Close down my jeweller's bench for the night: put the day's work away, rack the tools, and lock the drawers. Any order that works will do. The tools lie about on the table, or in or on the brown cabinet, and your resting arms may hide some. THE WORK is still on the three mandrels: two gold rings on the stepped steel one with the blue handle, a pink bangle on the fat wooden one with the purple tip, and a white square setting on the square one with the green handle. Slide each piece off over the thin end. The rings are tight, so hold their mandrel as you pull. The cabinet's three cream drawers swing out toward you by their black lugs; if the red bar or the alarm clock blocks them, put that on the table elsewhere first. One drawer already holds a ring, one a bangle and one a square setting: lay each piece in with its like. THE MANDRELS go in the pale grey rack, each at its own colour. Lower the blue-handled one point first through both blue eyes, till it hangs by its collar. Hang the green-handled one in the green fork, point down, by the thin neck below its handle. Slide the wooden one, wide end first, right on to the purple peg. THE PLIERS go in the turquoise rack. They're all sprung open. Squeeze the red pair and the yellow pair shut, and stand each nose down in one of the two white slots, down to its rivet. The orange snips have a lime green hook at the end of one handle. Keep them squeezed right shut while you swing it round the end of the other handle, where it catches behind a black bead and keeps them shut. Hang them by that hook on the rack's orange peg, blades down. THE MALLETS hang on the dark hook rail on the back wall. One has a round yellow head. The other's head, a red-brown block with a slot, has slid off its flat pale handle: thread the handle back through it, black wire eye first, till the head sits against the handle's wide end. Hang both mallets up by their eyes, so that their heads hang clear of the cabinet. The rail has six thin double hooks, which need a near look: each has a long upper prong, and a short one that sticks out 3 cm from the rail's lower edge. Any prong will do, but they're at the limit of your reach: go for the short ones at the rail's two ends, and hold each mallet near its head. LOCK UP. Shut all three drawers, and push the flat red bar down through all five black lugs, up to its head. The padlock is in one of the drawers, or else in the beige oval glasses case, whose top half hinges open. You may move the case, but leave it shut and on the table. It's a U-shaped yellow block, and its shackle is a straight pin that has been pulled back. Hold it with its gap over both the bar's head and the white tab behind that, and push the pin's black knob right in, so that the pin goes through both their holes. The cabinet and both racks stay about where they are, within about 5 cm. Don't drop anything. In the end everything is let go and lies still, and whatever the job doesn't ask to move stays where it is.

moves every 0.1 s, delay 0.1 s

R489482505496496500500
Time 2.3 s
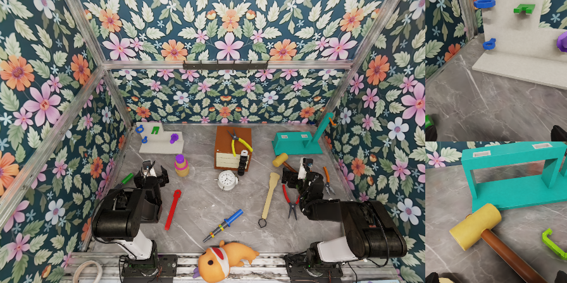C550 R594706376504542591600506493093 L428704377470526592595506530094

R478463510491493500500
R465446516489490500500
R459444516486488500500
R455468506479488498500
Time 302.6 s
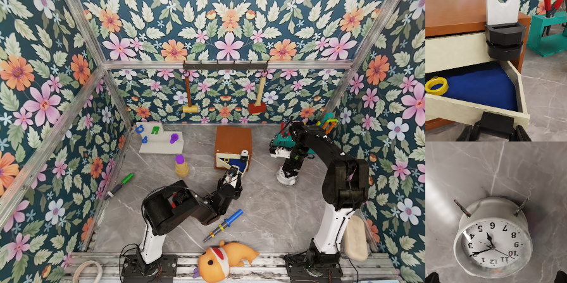C550 R590706377501600499549500587092 L526703367548524585587500451035

L478501484500527502500
L477501485500527502500
L475501487500528502500
L474501488500528502500
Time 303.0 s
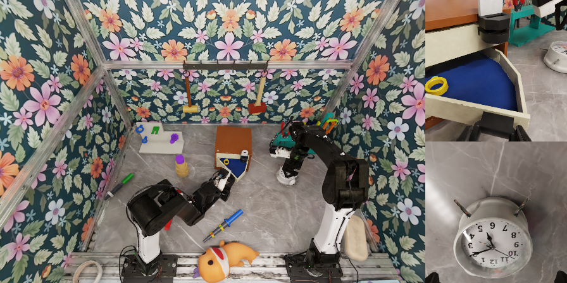C550 R590706377501600499549500587092 L519703362569524568570499429035

L473502490501528502500
L472502491501527501500
L473501493501525501500
L475501495500521502500
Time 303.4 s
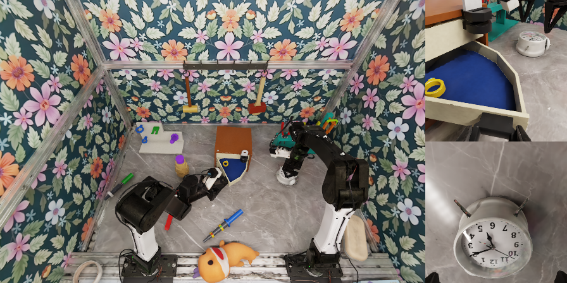C550 R590706377501600499549500587092 L511703360586523545546499411035

L479501497500517502500
L485501498500511502500
L488501499500508502500
L488501499500507502500
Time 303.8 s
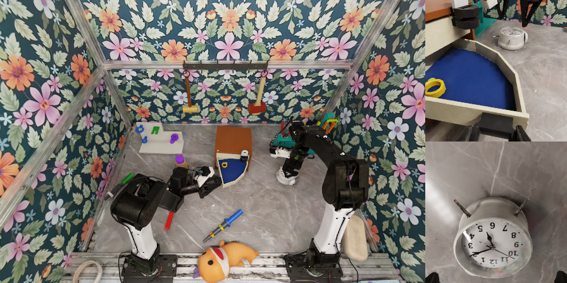C550 R590706377501600499549500587092 L507703359592523531532499405035

L488501500500508502500
L487501500500508501500
L487501500500508501500
L488501500500507501500
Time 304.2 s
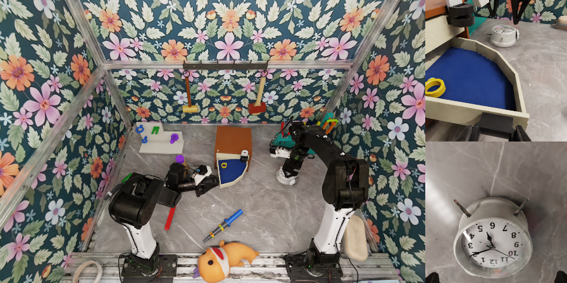C550 R590706377501600499549500587092 L504703359594524523524499403035

L491501500500505501500
L493501500
L495501501
L495501501
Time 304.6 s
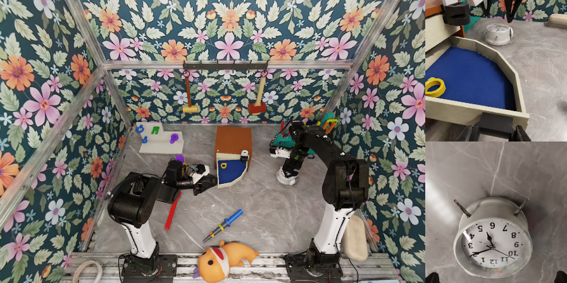C550 R590706377501600499549500587092 L502703359595524519519499402035

L496501501
L496501501
L496501500
L496501500
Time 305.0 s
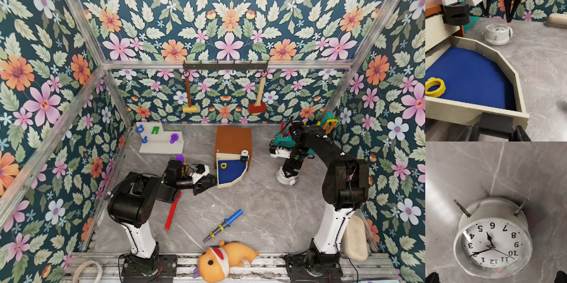C550 R590706377501600499549500587092 L502703359595524518519499402035

L497501500
L497501500
L497501500
L498501500
L498501500
L498501500
L498501500
L498501500
L498501500
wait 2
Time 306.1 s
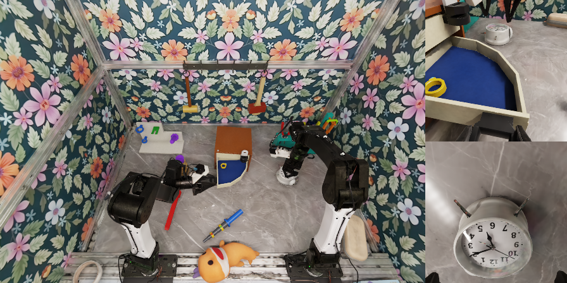C550 R590706377501600499549500587092 L502703359595524518519500402035

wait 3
L499501499500499500521
L499501499500499500521
L502498498500501500513
L509494497501504499500
